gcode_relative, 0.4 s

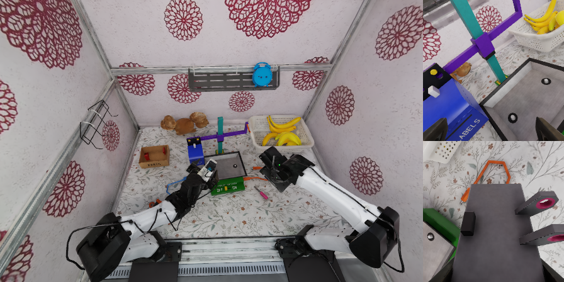R 248 -204 175, 39 -12 -91, -74 -64 -23, 72. L 305 88 190, 90 -36 -24, -43 -81 -40, 92. Camera -121 67 881, 64 -1 -77, -3 -100 -2

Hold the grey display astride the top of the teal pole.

T1 G91 G1 X13.7 Y85.8 Z43.1 A15.6 B2.0 C11.1 S31.3
T2 G91 G1 X-16.3 Y-12.7 Z-2.2 A3.9 B-9.0 C-8.7 S91.6
